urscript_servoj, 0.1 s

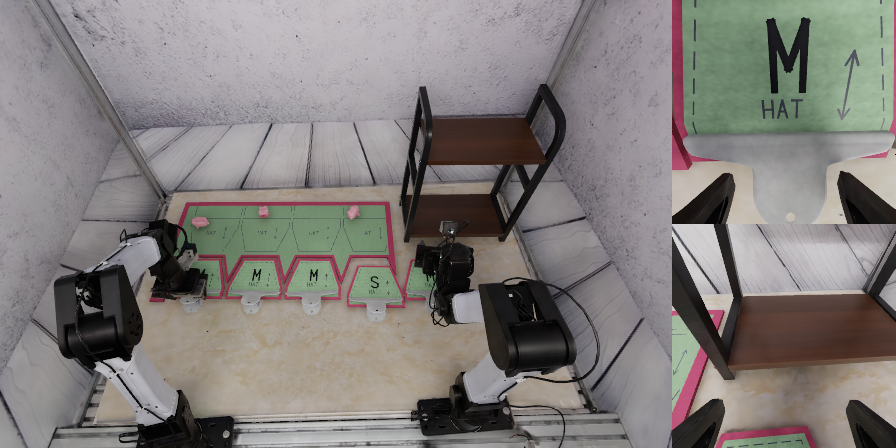R joints 0 90 23 45 9 2, 394 -333 91, 91 -17 -38, -17 -98 2, 87. L joints 8 107 71 -54 1 14, 332 351 34, 1 -2 -100, -9 -100 1, 74. Camera -135 -36 892, 62 -2 -79, -7 -100 -3
servoj([0.0068, 1.5787, 0.3995, 0.7781, 0.1638, 0.0428]) # right
rq_move(0) # right
servoj([0.1380, 1.8760, 1.2472, -0.9359, 0.0236, 0.2378]) # left
rq_move(39) # left

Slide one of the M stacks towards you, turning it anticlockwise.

servoj([0.1259, 1.8847, 1.2110, -0.9057, 0.0014, 0.2218]) # left
rq_move(41) # left
